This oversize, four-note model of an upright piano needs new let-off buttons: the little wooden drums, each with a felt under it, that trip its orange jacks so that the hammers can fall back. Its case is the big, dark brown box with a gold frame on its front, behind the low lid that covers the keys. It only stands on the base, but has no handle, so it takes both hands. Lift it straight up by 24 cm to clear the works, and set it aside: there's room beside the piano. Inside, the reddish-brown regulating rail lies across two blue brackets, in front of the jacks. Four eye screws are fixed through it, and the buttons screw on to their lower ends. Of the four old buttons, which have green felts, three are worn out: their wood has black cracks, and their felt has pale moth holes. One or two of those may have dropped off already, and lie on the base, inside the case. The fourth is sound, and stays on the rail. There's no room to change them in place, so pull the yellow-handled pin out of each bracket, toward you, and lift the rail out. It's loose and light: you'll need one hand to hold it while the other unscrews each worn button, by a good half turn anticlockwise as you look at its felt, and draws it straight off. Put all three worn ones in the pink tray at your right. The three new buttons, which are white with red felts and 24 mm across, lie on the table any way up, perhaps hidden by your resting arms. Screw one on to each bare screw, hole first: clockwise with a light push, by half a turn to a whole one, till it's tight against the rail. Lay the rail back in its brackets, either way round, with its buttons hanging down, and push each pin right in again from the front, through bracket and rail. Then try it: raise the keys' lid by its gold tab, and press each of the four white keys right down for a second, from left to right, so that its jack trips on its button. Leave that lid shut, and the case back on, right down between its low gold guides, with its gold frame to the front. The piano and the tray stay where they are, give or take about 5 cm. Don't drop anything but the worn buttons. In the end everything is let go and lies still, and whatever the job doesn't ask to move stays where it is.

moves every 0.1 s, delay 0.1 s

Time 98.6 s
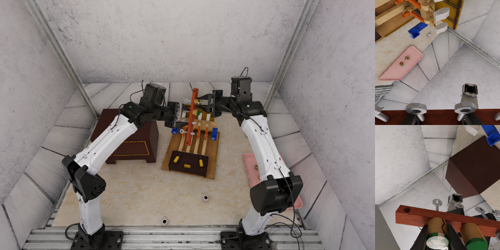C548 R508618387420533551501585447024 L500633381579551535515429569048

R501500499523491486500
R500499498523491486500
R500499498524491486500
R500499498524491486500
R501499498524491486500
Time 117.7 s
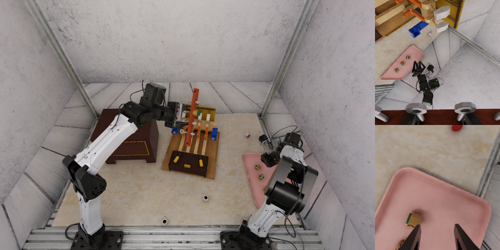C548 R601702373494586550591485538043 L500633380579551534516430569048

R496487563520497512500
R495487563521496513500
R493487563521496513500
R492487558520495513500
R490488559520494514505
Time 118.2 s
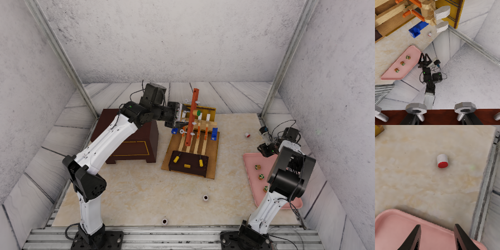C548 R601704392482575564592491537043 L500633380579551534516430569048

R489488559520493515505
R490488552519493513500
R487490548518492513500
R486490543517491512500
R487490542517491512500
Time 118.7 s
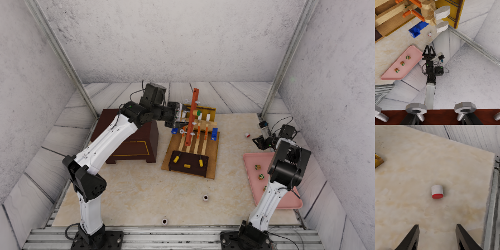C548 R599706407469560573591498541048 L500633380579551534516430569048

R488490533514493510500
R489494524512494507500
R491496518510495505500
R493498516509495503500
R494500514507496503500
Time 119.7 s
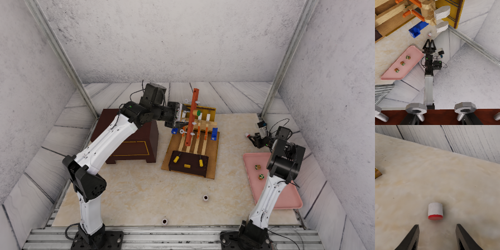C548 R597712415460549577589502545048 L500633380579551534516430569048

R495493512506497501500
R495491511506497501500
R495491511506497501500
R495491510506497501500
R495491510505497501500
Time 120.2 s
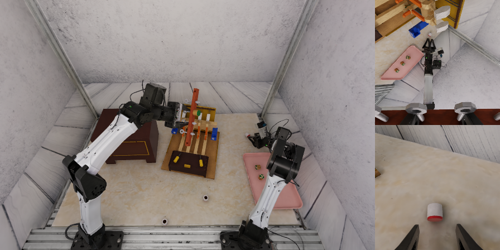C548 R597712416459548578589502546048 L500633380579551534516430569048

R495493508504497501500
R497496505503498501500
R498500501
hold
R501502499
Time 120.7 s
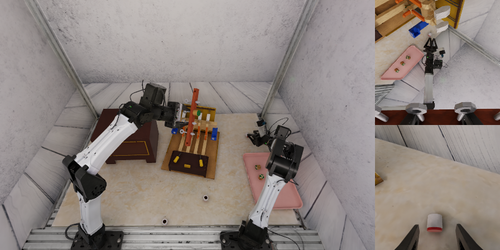C548 R596709418457544579588500548048 L500633380579551534516430569048

R501502499
R501502499
R501502499
R501502499
R501502499
R501502499
hold
R496509502
R492517506
R489520510
R488520513
R493510511
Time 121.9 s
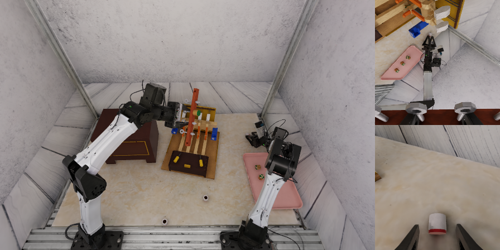C548 R592716419455545577587503549048 L500633380579551534516430569048

R500500510502501497500
R504494507502502497500
R504495506502501497500
R504497505501502497495
R503497505501501498495
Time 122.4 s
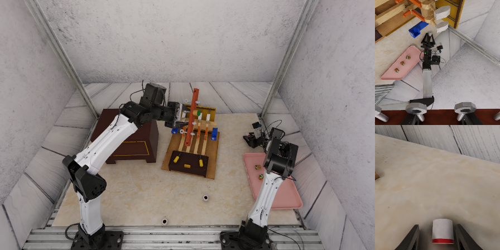C548 R592717420455544577587502549046 L500633380579551534516430569048

R503498504501501498490
R502498503501501499490
R500500501500500499490
R499501500500500499490
R499501500500500500490
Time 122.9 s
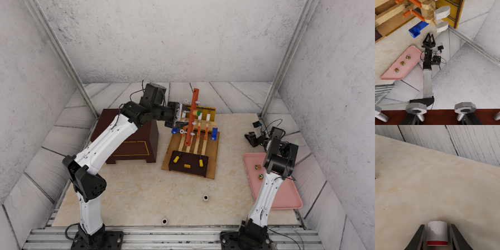C548 R593716421457545578588500548029 L500633380579551534516430569048

R499500500500500500490
R499500500500500500490
R499500500500500500490
R499500500500500500495
R499500499500500500495
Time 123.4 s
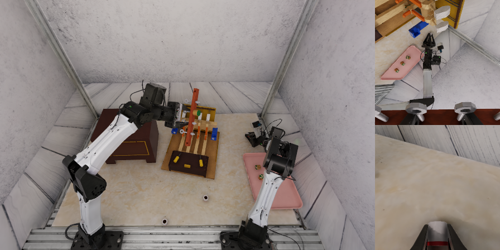C548 R592716422457545578588500548024 L500633380579551534516430569048

R500484499498498497495
R500467499495496494505
R498453494492493489500
R495440488491491485500
R488447473489489481500
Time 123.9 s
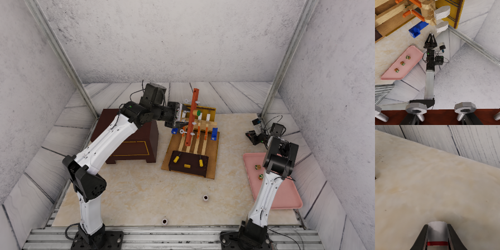C548 R593710422457553573585498552024 L500633380579551534516430569048

R481462459487488480500
R477484448484487480500
R476498444483487480500
R482505453485490485500
R484503453486490484500
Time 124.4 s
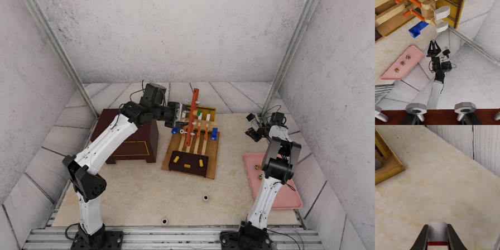C548 R585701410462572558575488565024 L500633380579551534516430569048

R485499453487490483500
R487495458490492486500
R485491457490491485500
R485492455489490483500
R488495460490492486500
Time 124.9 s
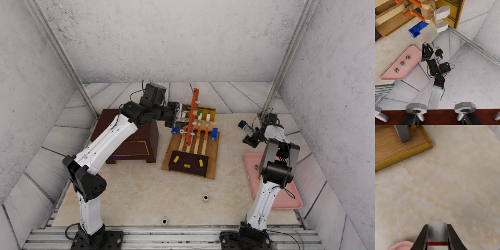C548 R579702397470585544565485574024 L500633380579551534516430569048

R486495457489491485500
R486496454488490483500
R489497458489492486500
R487495456488491485500
R488495453488491483500
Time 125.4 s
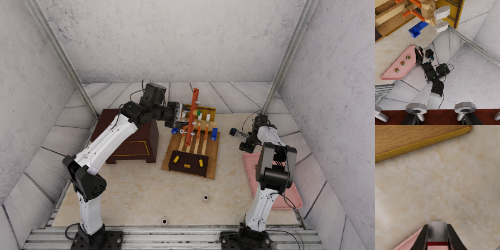C548 R572702386482593530553483583024 L500633380579551534516430569048

R491496457489493486500
R489496454488492485500
R490496452487492483500
R492497457489493486500
R490496454488492485500
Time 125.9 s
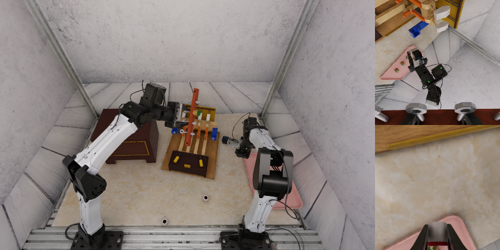C548 R565703374497598517540485590024 L500633380579551534516430569048

R492496451487492483500
R495496457488493485500
R495504459487492484500
R499512462486493482500
R502511466488495485500
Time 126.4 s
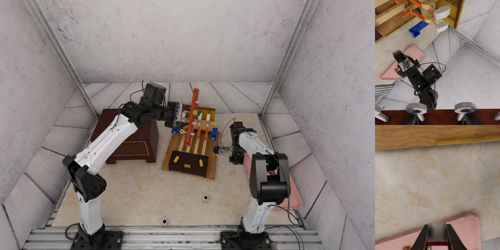C548 R559705364513599507527490596024 L500633380579551534516430569048

R504515474489496487500
R509518481490498488500
R510522483489498488500
R507521484490497490500
R506516486492497491500
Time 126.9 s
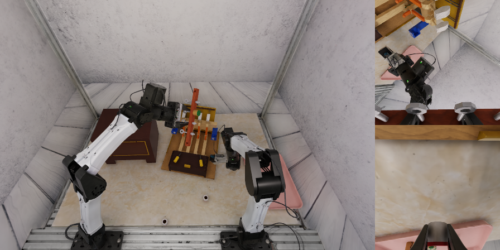C548 R558712360524597499520496598024 L500633380579551534516430569048

R507509487494499494500
R507507487494499495500
R506508486494500496500
R506510486494500497500
R505511485494500497500
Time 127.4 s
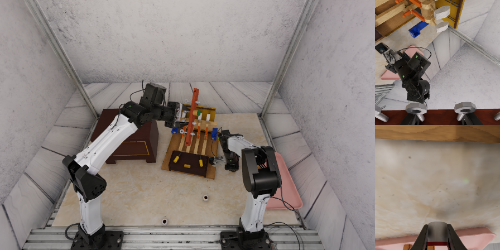C548 R559715361528596498519496598024 L500633380579551534516430569048

R505511485494500497500
R505508486495500497500
R504505486495500498500
R504502486495500498500
R504501486495500498500
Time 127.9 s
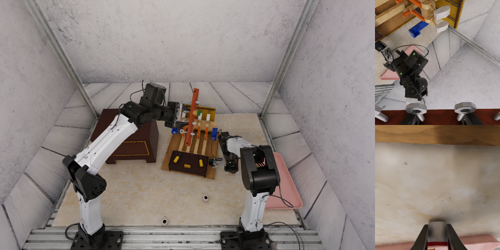C548 R559717361529596498519496598024 L500633380579551534516430569048

R504501485494500498500
R504501485494500498500
R504501486495500498500
R503501487495500498500
R502500489496500499500
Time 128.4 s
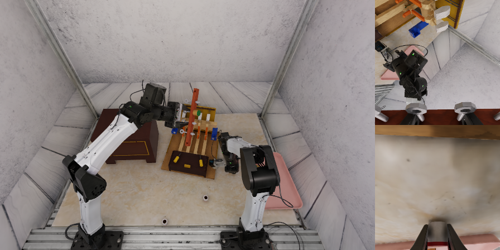C548 R560718359531595497518497598024 L500633380579551534516430569048

R501500491496500500500
R500500494
R499500497
hold
R498500502
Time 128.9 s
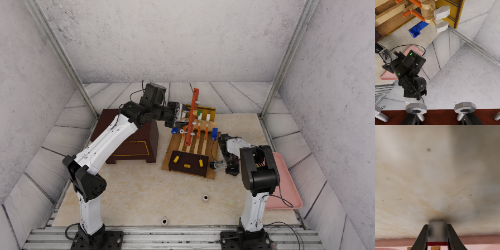C548 R561718357532594493518501598024 L500633380579551534516430569048

R498500502
R498500502
R498500502
R499500502
R499500502
R499500502
R498500502
R498500502501500501527
R498500502501500501527
R500499502501500500517
R503498502
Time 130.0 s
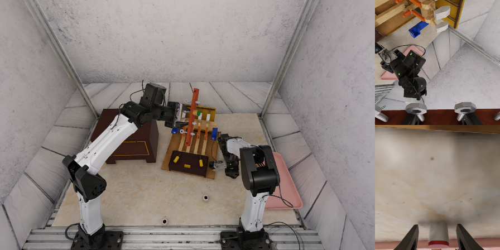C548 R559718356529595493518502598050 L500633380579551534516430569048

R504498503
R504498503
R502488503502500499500
R499478503
R500475502503504505500
R501474503505508511500
R501480502505511516506
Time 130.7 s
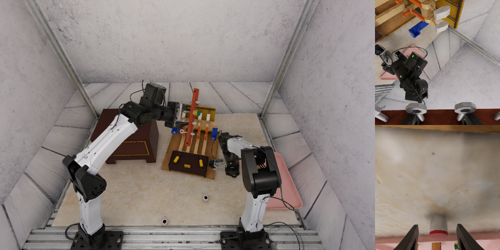C548 R559714357526596495520500598050 L500633380579551534516430569048

R501485501505512518506
R498488501505512520506
R495489501505511521500
R494492501502485516500
R493496500500458510500
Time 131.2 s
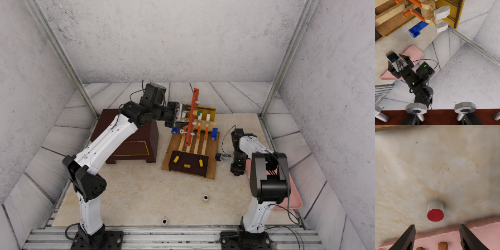C548 R562709357506600499533499594057 L500633380579551534516430569048

R492498500499436506500
R493499500499425504500
R495498500500443503500
R496498500500463502500
R496498500501480502500
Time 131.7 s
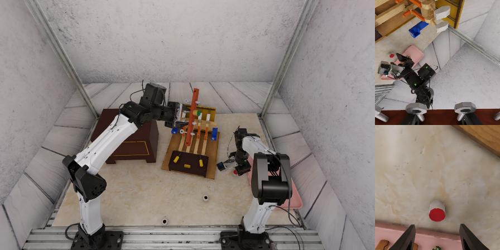C548 R561709357502600499468502595057 L500633380579551534516430569048

R497498500501489502500
R497498500501494502500
R497498500501496502500
R498498500
hold
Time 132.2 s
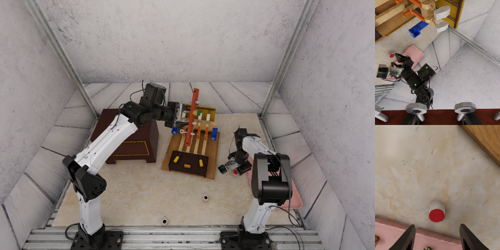C548 R561709357500600499459501591057 L500633380579551534516430569048

hold
hold
hold
hold
R500510501
R501521501
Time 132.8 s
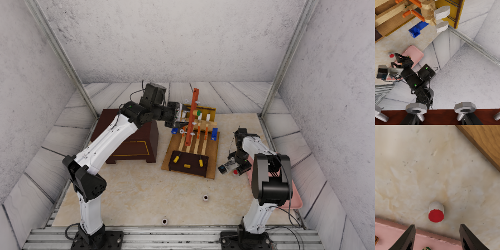C548 R560709357500600500459500591057 L500633380579551534516430569048

R501527501
R501530502
R500523504
R500515504
R501509504
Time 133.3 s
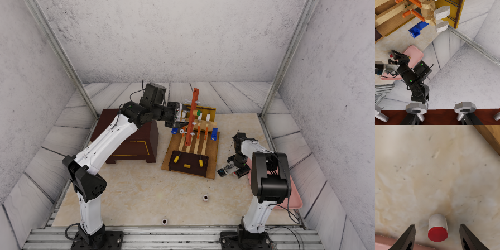C548 R560716357500600501459499591058 L500633380579551534516430569048

R501507502
R501507500498501500495
R500506499498501500495
R500504499498501499493
R500501500499501499493
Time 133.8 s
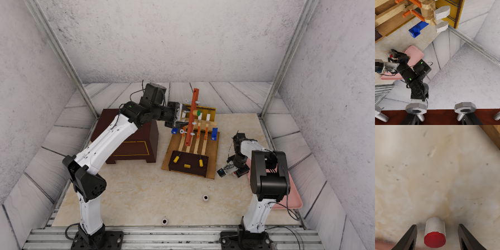C548 R560718357500600500459500591052 L500633380579551534516430569048

R501500500500501499493
R501499501500501499493
R501499501500500499493
R501499501500500499493
R501499501500500499493
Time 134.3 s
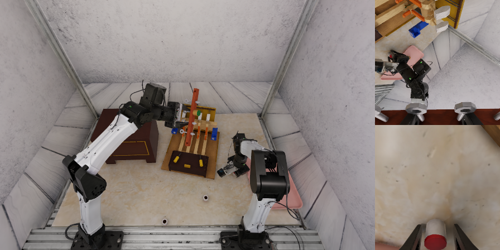C548 R560718357500600499459500591039 L500633380579551534516430569048

R501499501500500500493
R501499501500500500493
R501499501500500500493
R501499501500500500493
R500499500500500500493
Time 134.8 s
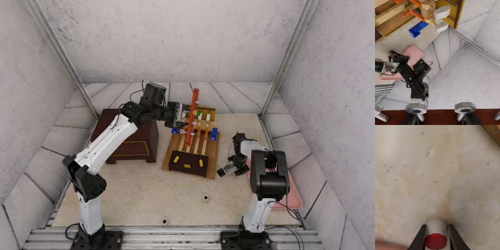C548 R560718357500600500459500591026 L500633380579551534516430569048

R500499499500500500493
R500500499500500500493
R501500499500500500495
R500500499500500500495
R498477503501499501506
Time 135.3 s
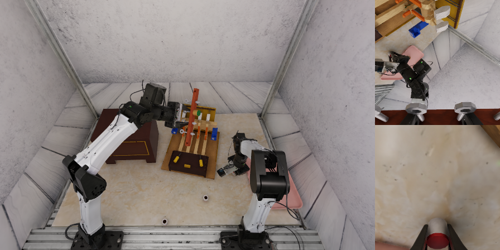C548 R560718357500600500459500591024 L500633380579551534516430569048

R495454506503499503500
R488441519509499508500
R480437527514499514500
R473443529516498518500
R469449529516497521500
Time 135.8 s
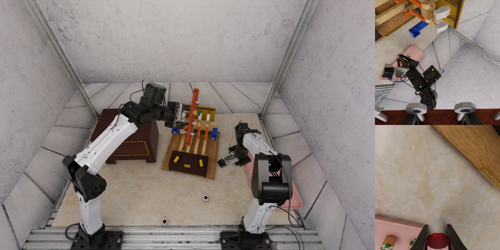C548 R557700366493599511460487590024 L500633380579551534516430569048

R467447528517496522500
R467442529519495523500
R467435529521494523500
R468431527522493522500
R468427523523492522500
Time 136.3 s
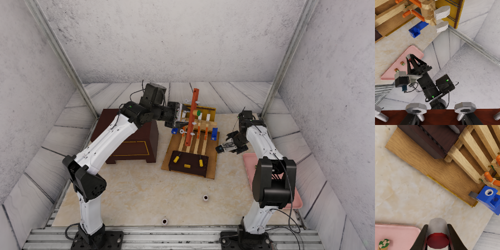C548 R548682377471591530462460583024 L500633380579551534516430569048

R468425519523491522500
R469421515523490522500
R470418512523489521500
R471416506524487521500
R471415500524486520500
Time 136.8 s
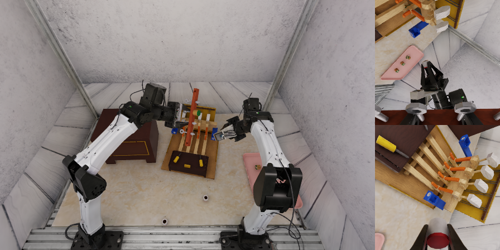C548 R539658384450573546466434567024 L500633380579551534516429569048

R472414493524485519500
R473411490525484519500
R473412484525483518500
R474413479525483517500
R467424482526482513500
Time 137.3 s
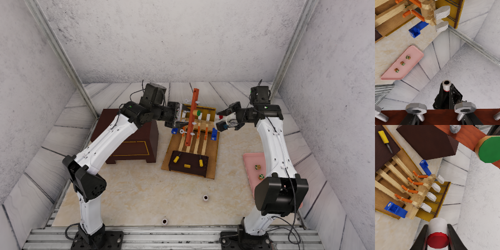C548 R531631382430550552472415544024 L500633380579551534516429569048

R460432486528482509500
R462452494523485506500
R467467498519488503500
R478477502515493502500
R484481504513495502500
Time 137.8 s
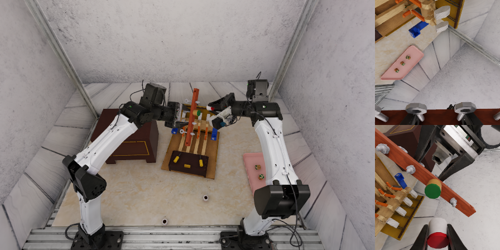C548 R520619381421537549471407523024 L500633380579551534516429569048

R486485504511496501500
R487488505510497501500
R487491506509497501500
R488492507509498500500
R490495507507498500500
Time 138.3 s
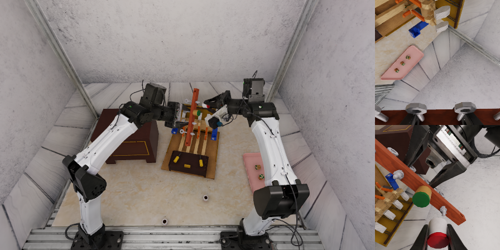C548 R516617381419533549470406515024 L500633380579551534516429569048

R493496507506499500500
R495496506505499501500
R496495504505499501500
R496494503505499501500
R496494503505499501500
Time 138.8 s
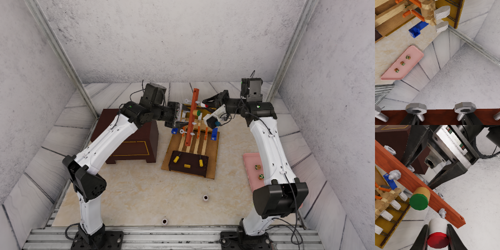C548 R515617382420533549470406514024 L500633380579551534516429569048

R496495503504499501500
R498497502503500501500
R499498501
hold
R500497498
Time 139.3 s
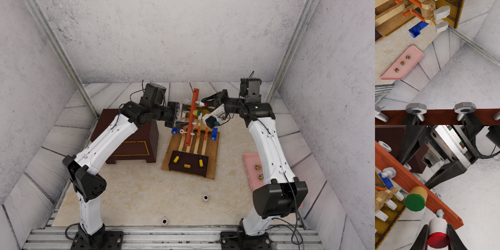C548 R514617384419531550471405511024 L500633380579551534516429569048

R500497498
R500498497
R500498497
R500498498
R501498498
R501498498
R500498498
hold
